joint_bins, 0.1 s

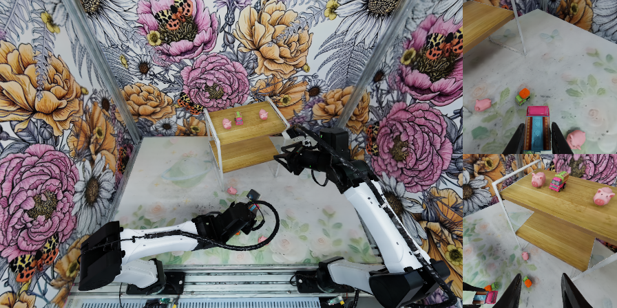R joints 15 72 80 -39 -28 -17, 328 -136 354, 60 65 -47, 74 -68 2, 44. L joints -68 79 48 -4 -22 -13, 207 -42 182, 63 -57 -53, -68 -73 -3, 24. Camera -126 42 893, 64 -1 -77, -1 -100 1

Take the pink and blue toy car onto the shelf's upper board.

124 122 121 125 118 120 126 132 125 129 125 138 135 56
